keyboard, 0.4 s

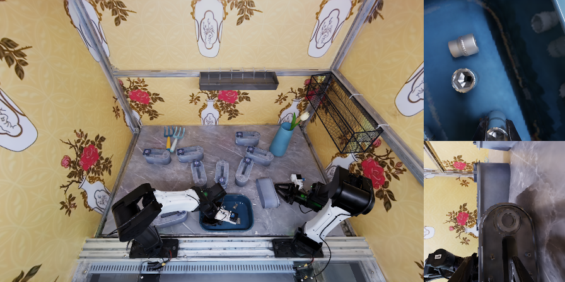R 317 831 390, -84 14 53, 14 99 -3, 38. L 28 863 242, 41 89 -17, -34 -2 -94, 18. Camera 886, -1 76 64, 100 1 0

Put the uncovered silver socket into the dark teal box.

R> z2 L> x18
